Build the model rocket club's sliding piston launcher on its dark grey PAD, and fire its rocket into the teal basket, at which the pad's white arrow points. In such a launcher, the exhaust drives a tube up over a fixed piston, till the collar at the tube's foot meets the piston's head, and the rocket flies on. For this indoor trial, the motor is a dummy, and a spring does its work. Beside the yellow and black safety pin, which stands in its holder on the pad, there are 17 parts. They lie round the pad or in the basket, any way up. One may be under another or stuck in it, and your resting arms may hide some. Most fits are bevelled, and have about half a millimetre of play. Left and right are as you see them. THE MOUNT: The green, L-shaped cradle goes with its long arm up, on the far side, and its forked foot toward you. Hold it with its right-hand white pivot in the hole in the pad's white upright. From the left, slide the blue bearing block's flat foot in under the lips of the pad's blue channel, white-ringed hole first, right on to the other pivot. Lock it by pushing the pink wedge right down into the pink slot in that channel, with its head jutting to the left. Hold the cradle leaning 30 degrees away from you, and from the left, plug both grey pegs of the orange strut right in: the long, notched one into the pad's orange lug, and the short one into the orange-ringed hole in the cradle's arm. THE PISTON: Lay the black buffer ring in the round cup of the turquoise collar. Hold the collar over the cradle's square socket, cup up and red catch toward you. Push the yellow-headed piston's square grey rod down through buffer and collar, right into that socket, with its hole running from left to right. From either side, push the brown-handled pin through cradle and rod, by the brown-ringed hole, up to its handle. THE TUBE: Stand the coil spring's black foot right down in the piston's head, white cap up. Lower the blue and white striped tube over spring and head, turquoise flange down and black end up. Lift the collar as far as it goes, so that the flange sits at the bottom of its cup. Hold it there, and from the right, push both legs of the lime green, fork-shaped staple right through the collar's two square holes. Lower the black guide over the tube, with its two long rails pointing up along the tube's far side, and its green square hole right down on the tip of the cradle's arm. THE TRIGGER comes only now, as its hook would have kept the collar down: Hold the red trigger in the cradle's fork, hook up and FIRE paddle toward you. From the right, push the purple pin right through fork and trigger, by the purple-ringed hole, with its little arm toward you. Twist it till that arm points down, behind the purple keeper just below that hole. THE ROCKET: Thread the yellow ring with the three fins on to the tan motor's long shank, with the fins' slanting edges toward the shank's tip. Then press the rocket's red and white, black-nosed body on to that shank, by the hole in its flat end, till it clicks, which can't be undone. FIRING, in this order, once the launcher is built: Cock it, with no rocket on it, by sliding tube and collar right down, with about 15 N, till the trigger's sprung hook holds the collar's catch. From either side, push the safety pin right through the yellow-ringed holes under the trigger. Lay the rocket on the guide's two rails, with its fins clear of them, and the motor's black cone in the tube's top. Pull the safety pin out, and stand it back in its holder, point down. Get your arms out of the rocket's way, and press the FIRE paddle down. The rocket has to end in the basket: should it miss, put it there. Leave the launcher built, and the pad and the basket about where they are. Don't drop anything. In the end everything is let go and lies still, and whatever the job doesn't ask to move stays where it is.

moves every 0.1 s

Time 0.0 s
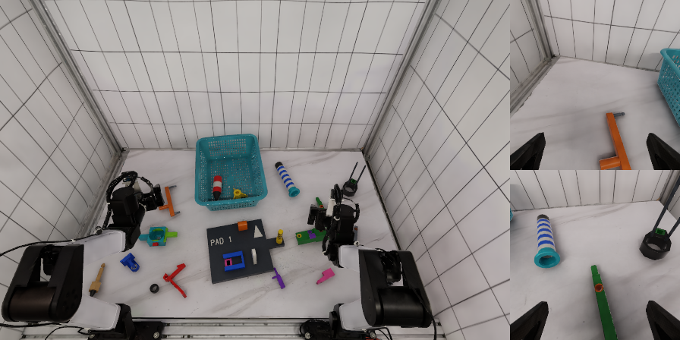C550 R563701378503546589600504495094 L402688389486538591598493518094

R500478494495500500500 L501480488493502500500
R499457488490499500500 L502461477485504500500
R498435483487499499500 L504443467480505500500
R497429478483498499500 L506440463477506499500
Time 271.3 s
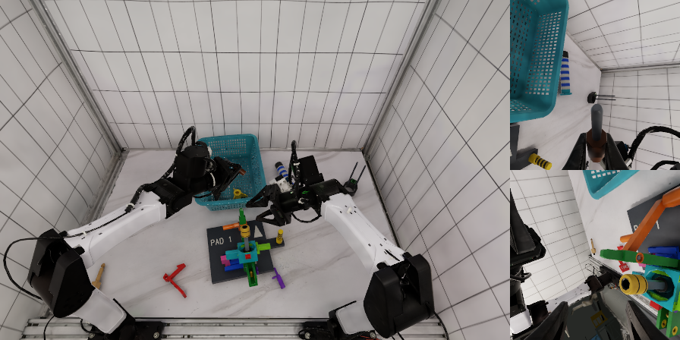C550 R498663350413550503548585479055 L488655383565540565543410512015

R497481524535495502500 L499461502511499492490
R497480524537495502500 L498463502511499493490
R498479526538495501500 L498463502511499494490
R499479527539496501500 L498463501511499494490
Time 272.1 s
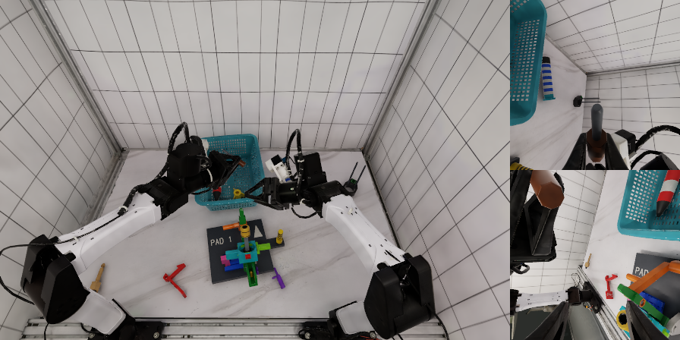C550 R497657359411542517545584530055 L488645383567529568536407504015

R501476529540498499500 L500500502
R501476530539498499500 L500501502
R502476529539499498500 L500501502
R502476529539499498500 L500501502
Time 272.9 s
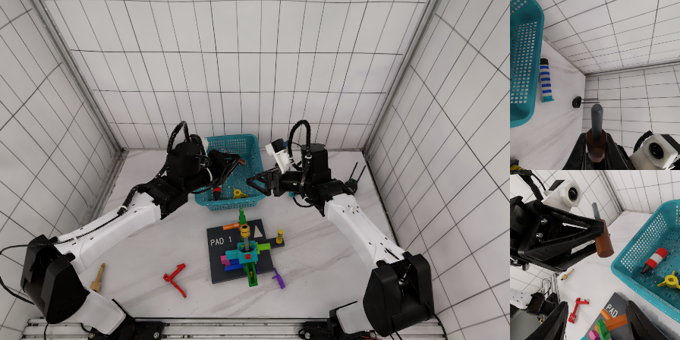C550 R497649368410531530542554572055 L488644383567528569536407503015

R501484521526501498500 L501504501
R502483521526502498500 L501504501
R502486519521502499500 L501505501
R502486518520503499500 L500504500
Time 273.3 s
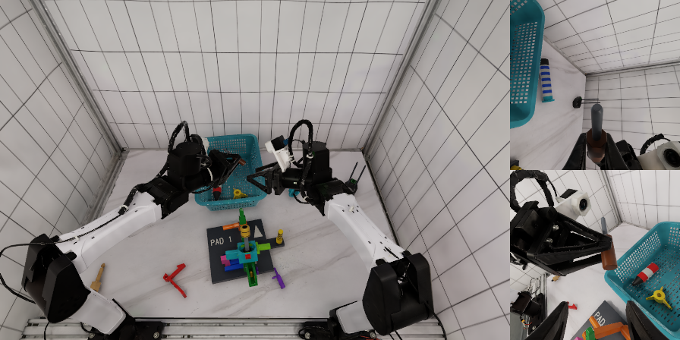C550 R498646370409527533542542581055 L488644384567528569536407503015

R502487518520503499500 L500503499
R502486519521503498500 L500502499
R503486519522503498500
R502488517518503499500
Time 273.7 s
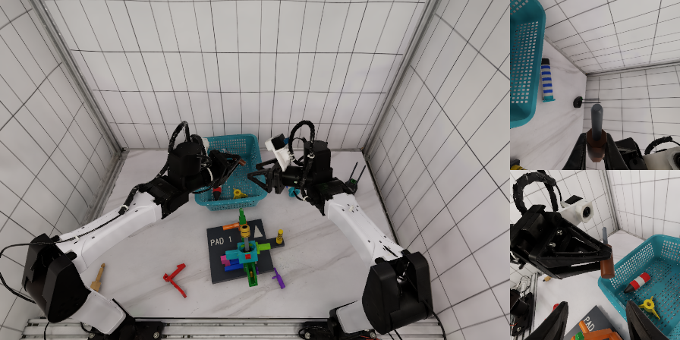C550 R498645372409524535541532585055 L488645384567529569537407503015

R502489515514503499500
R501491513511503500500
R501493513509503500500
R501492512508504500500
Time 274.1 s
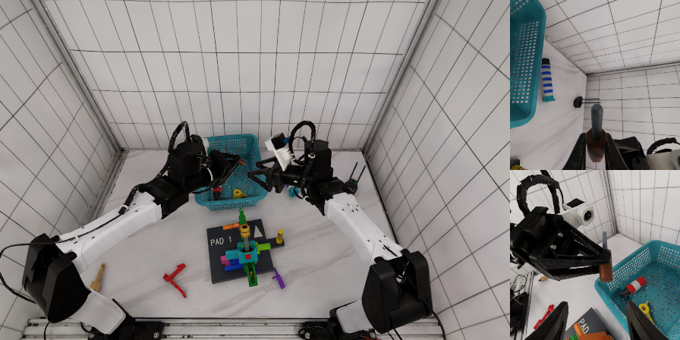C550 R498644372409523536541527587055 L488645384567529569537407503015

R501492512508504500500
R501492510507503500500
R501493507506502500500
R501494505504501501500
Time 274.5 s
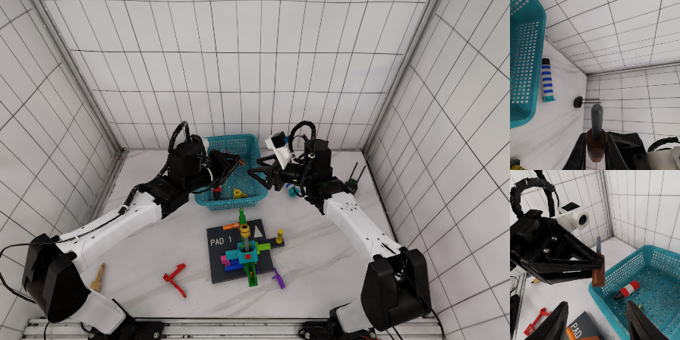C550 R498643375410521539544522587055 L488645384567529569537407503015

R501495502
R500497501
hold
hold
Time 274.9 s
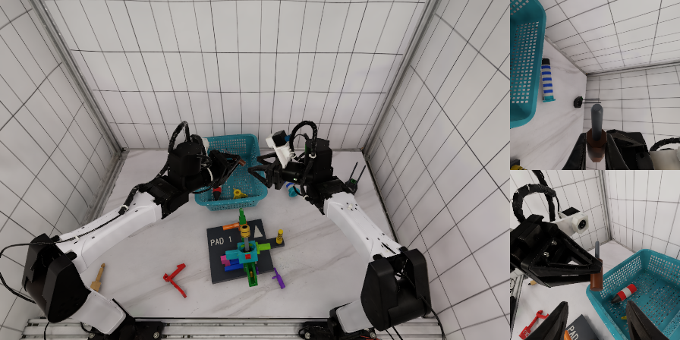C550 R499642376411519540544520588055 L488645384567529569537407503015

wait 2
R492502502498501500500
R487504504
R484504506498503500500
R486500503
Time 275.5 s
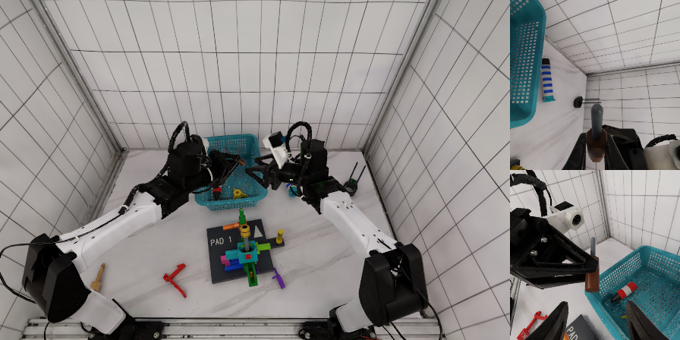C550 R496645377412522541546522586055 L488645384567529569537407503015

R488496503
R490494504
R489495505
R488495504
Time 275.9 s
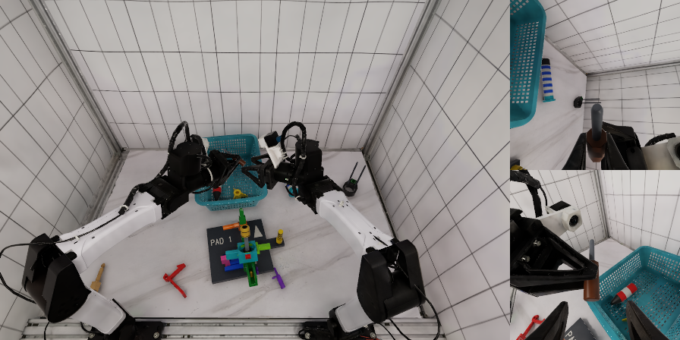C550 R494646379412522543547522586055 L488645384567529569537407503015

R488495503
R488494503
R490494502
R493494501
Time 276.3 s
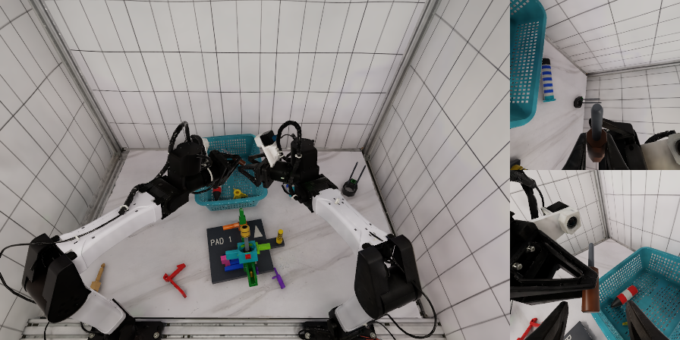C550 R491646380412522543547522585055 L488645384567529569537407503015

R495494499
R495494498
R495494498
R496494499
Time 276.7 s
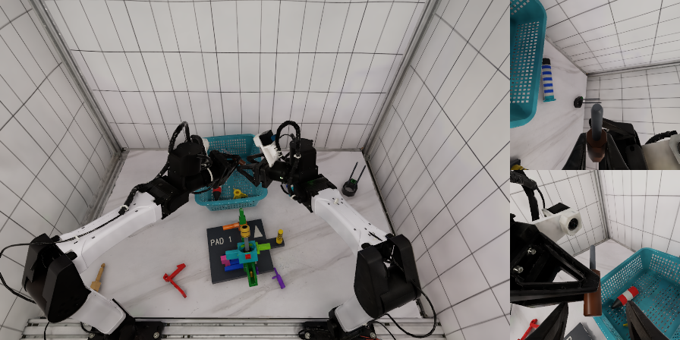C550 R491645380412521543547522586055 L488645384567529569537407504015

R498496499
R500498500
hold
hold
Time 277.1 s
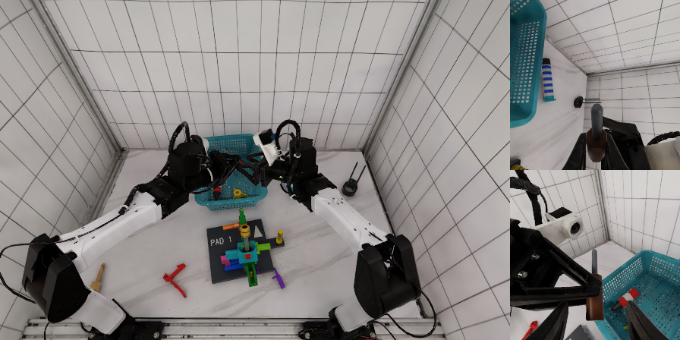C550 R490644380412520543547521586055 L488645384567529569537407504015

R500501500500499500460
R500501499500499500460
R500501499500499500469
R500501500500500500490
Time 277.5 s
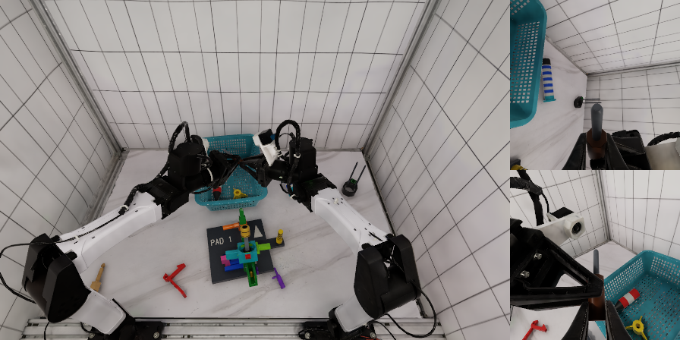C550 R490644379412520542546522586015 L488645384567529569537407504015

R501501501500500500492
R501501501500500500492
R501501501500500500493
hold
hold
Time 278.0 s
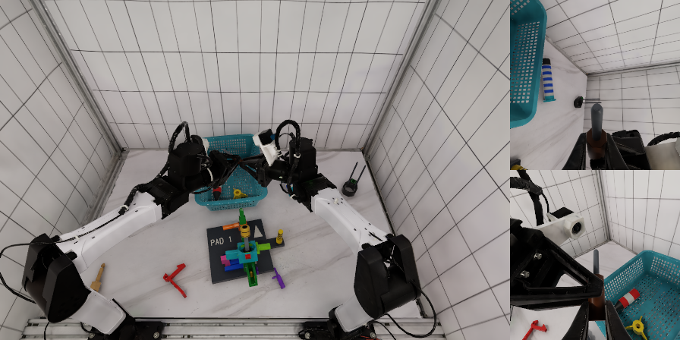C550 R490644380412520542546522586015 L488645384567529569537407504015

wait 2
L500500499499500500524
L500501499499501500524
L492497490499501500519
L484494482
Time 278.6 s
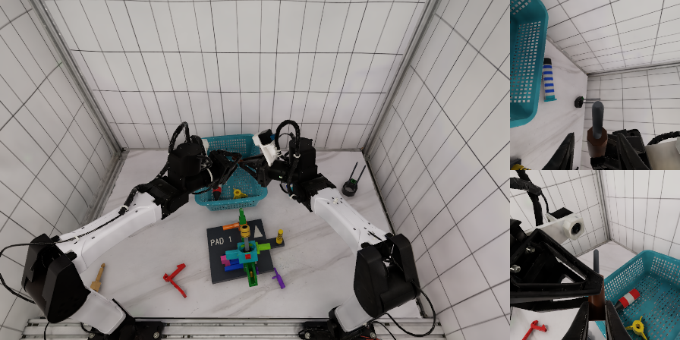C550 R490644380412520542546522586015 L488645384566529569537407504038

L485493482
L489490488
R507513496505498495490 L495492496
R515525493510497490490 L498500499
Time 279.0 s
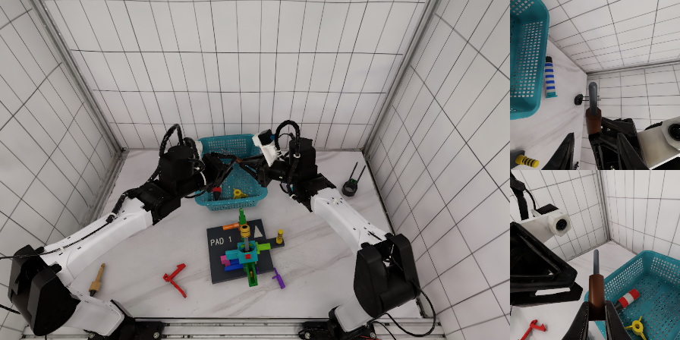C550 R490645380412520542546521586015 L484643379567529569536407504038

R514526492510496490490 L498501500
R519527489513495488490 L498501500
R520524485517493487490
R517519484515494489490
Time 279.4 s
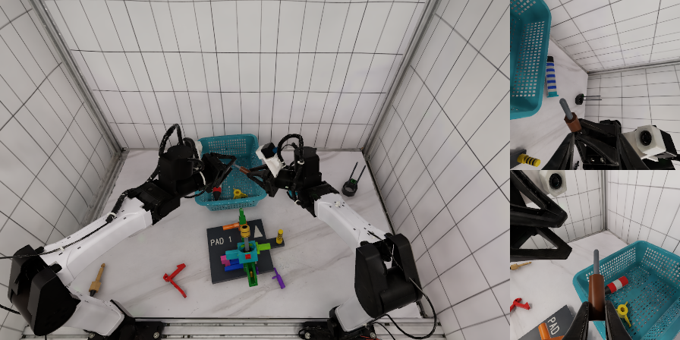C550 R496657378413527541544506589015 L484644379567530568537407505038

R518522482516492488490
R519523479518491487490
R517519481515492489490
R518523478515491489490
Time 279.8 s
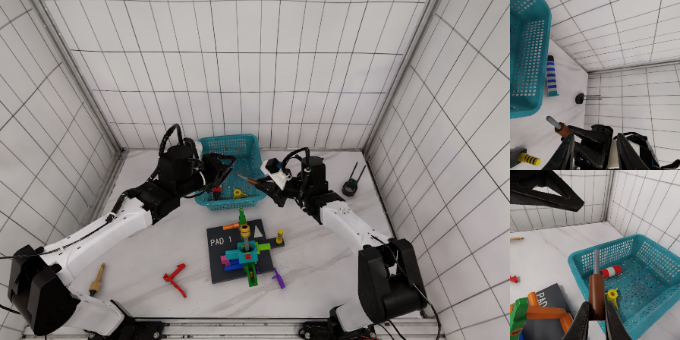C550 R502665375414531540539489591015 L484644379567530568537407505038

R517524477517489488490
R515521478514490490490
R516523476515489490490
R516524473517488489490
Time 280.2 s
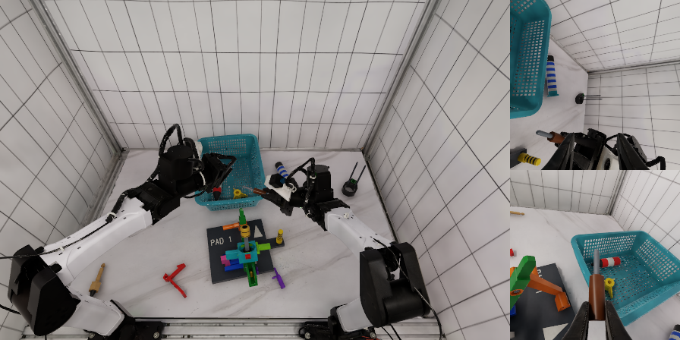C550 R507673370414535538530472591015 L484644379567530568537407505038

R514521474514490491490
R514523472515489491490
R515524470517487491490
R513521472514489492490
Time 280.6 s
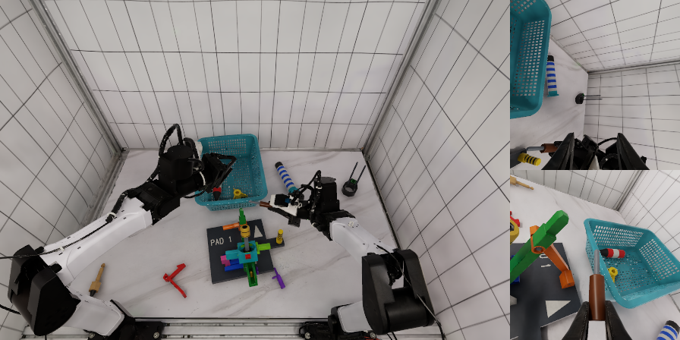C550 R512681364415538537519457588015 L484644379567530568537407505038

R513521470515488492490
R512522467517486492490
R511520470514488494490
R511522467514487494490
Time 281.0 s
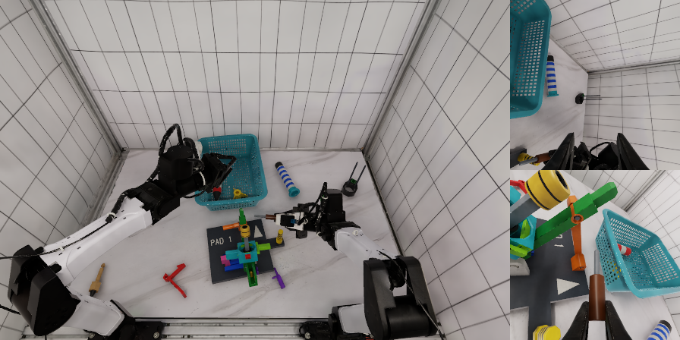C550 R516688357415539535507443582015 L484644379567530568537407505038

R510523464516486494490
R509519466513488495490
R506521463510487497490
R504520464507487498490
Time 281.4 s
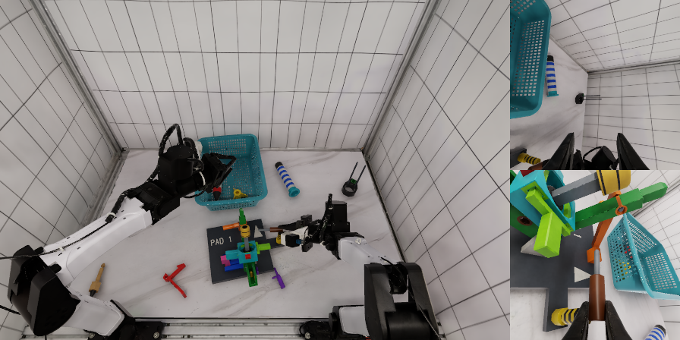C550 R520695349414540532496433574015 L484644379567530568537407505038

R503522463505488499490
R502518466503489500490
R497512469501490502490
R494507472499491504490
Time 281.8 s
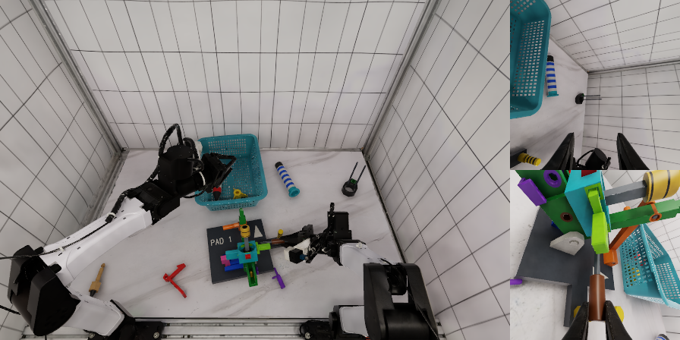C550 R521700343413541528489429569015 L484644379567530568537407505038

R492506473497492505490
R493505475497493505490
R493503478497494505490
R493502479497494505490
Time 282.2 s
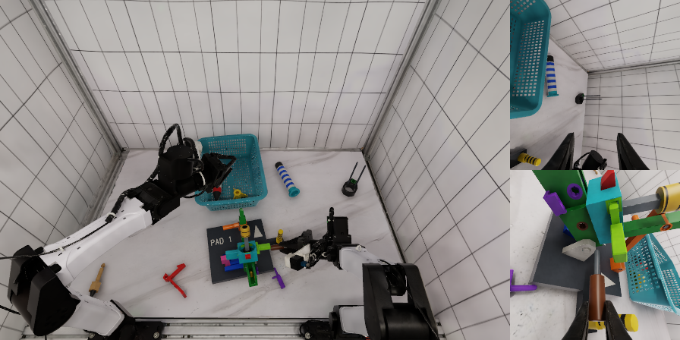C550 R520702339411539524487428568015 L484644379567530568537407504038

R493502479497494505490
R492502479497494505490
R493501480497494504490
R494500483497495504490
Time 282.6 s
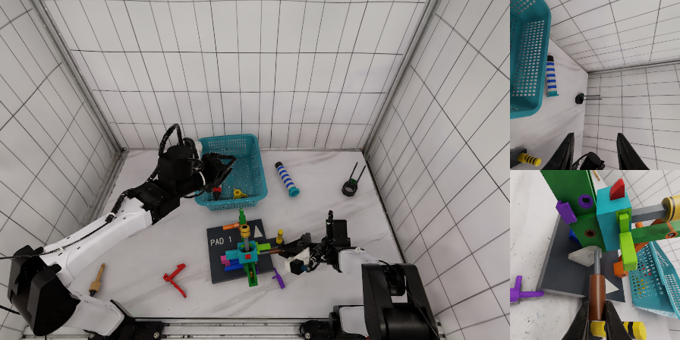C550 R519703336410537522487428568015 L484644379567530568537407504038

R495499486497496503490
R496500487496496503490
R496500487496496503490
R496500487496497503490
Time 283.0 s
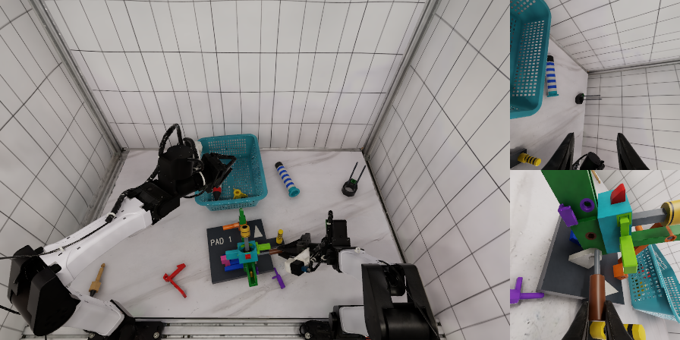C550 R519703336409536520486427567015 L484644379567530568537407504038

R496501488496497503490
R498501491496498502490
R499499496
hold
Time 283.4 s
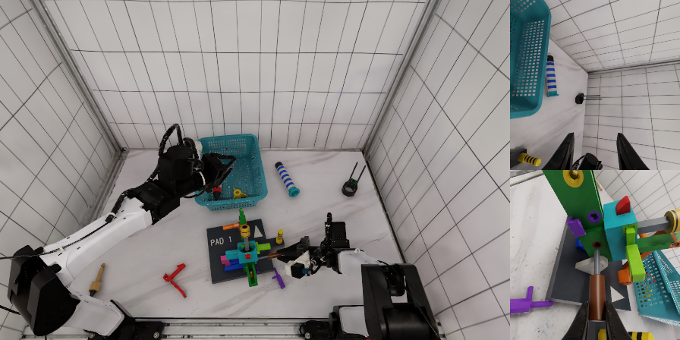C550 R518703333408535517486430570015 L484644379567530568537407504038

hold
R500499502
R500499502
R500499502
R500499502
R500499502
R500499502
R500499502
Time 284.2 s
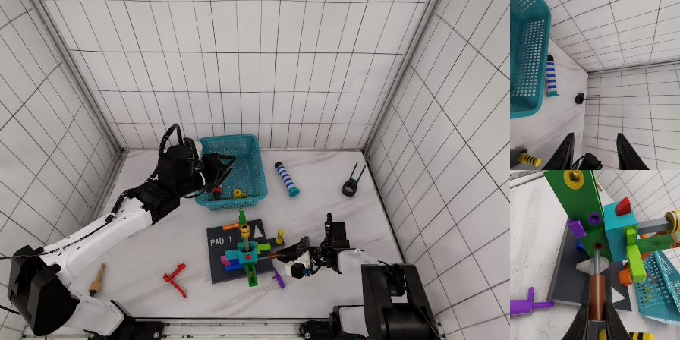C550 R518703332408535517486430570015 L484644379567530568537407504038

R500499502
hold
R498499500
R495499498502501500490
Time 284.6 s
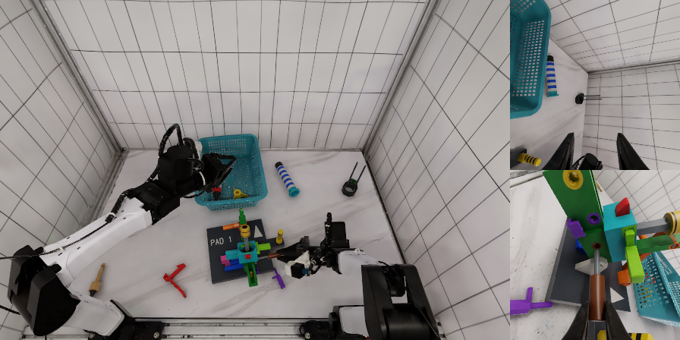C550 R518702333408534517486429569015 L484644379567530568537407504038

R495499498
R498503497
R501506499498502499490
R502507499497502498490
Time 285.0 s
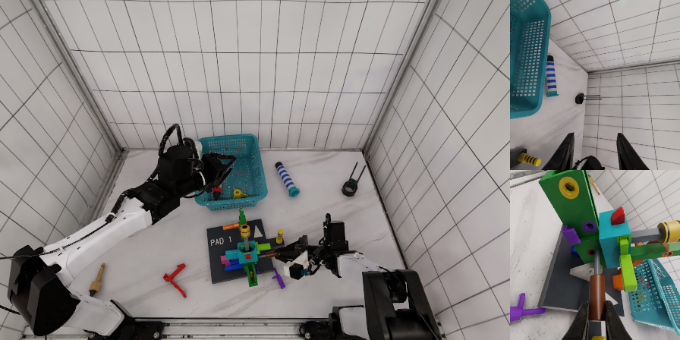C550 R516701333407532517487426566015 L484644379567530568537407504038

R502508498497502498490
R502508498497502498490
R502507498497502498490
R501506499497502499490
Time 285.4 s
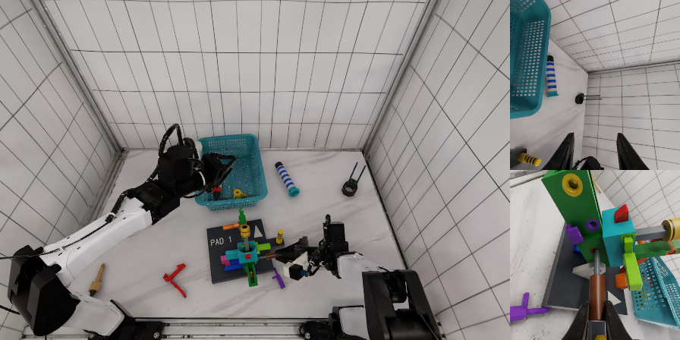C550 R516702332408534518487428568015 L484644379567530568537407504038

R501503500
R500502500
hold
hold
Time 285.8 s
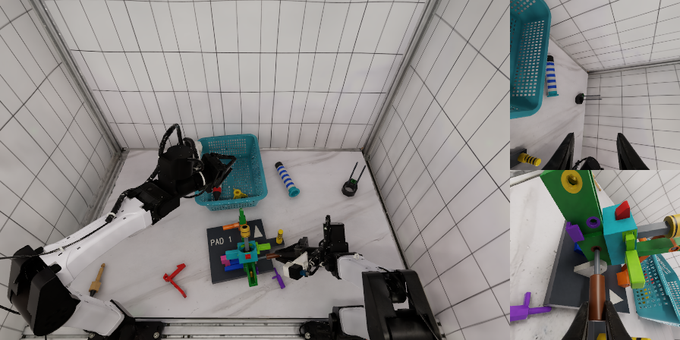C550 R517702332408534519487428569015 L484644379567530568537407504038

hold
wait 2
R500501499
R500500498
R500500498
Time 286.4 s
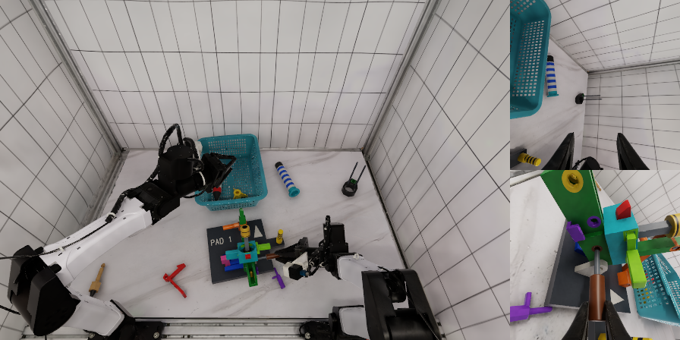C550 R517703332408534518487429569015 L484644379567530568537407504038

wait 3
R498499500
R497499500
R498499500
R499499501
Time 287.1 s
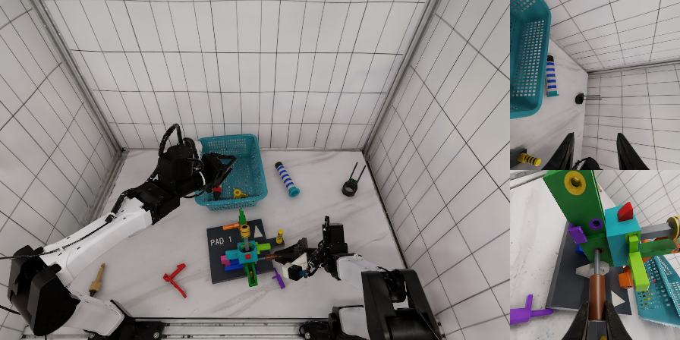C550 R516703332408534518487429569015 L484644379567530568537407504038

hold
hold
hold
hold
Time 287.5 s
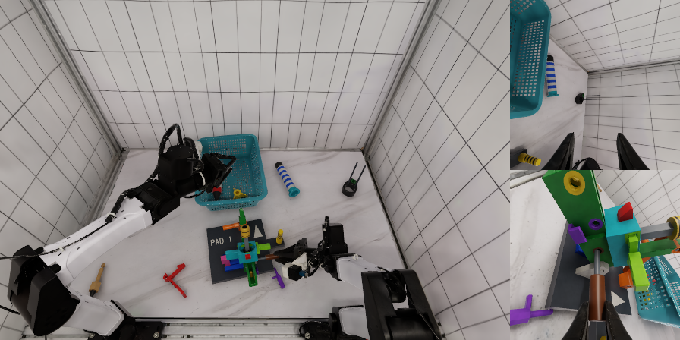C550 R516703332408534518487429569015 L484644379567530568537407504038

R499499501
R498499501
R498499501
hold
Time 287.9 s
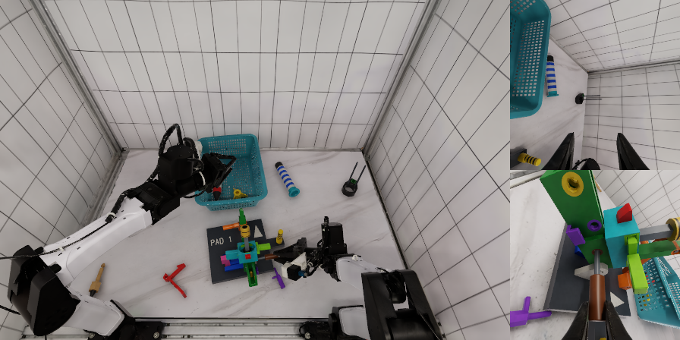C550 R515703332408534518487429569015 L484644379567530568537407504038

hold
hold
hold
R497500500
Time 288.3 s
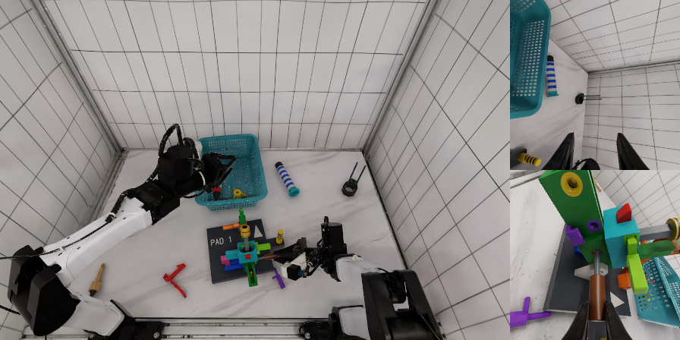C550 R515703332408534518487429569015 L484644379567530568537407504038

R494500499
R493500499
R492499499
R492500499
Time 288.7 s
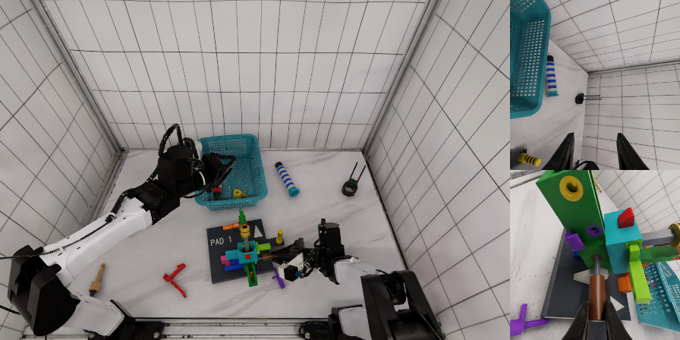C550 R513703331408534518487428568015 L484644379567530568537407504038

R493500499
R493500499
R493500499
R493500499
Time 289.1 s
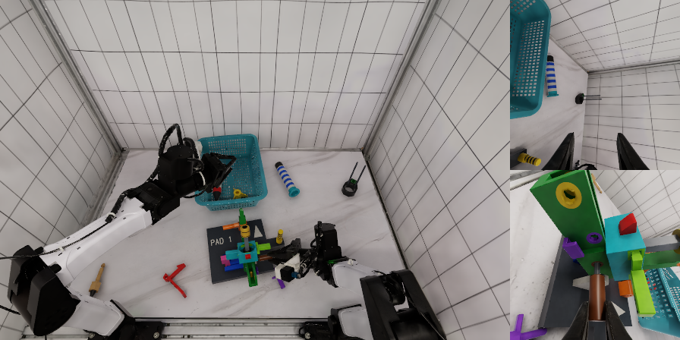C550 R511703331408534518487428568015 L484644379567530568537407504038

R493500499
R492500499
R493500499
R493500499
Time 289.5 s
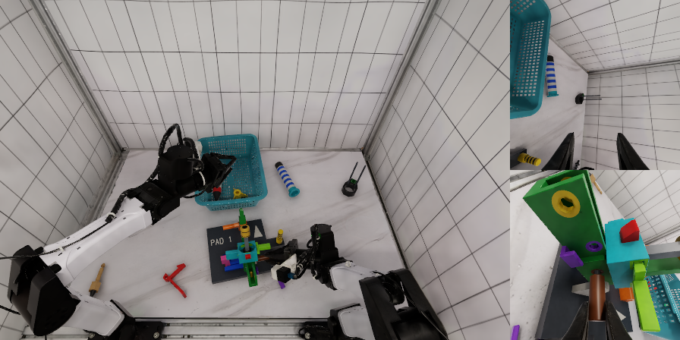C550 R508703330408535518487428568015 L484644379567530568537407504038

R492500499
R493500499
R495500500
R497500500
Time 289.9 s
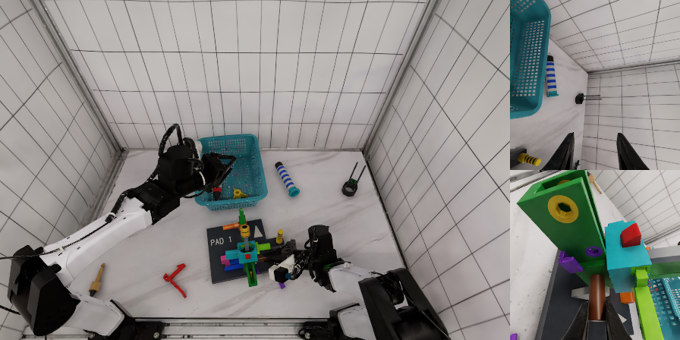C550 R507703330408535519487429569015 L484644379567530568537407504038

R497500500
R497500500
R497500500
R497500500
R497500500
R497500500
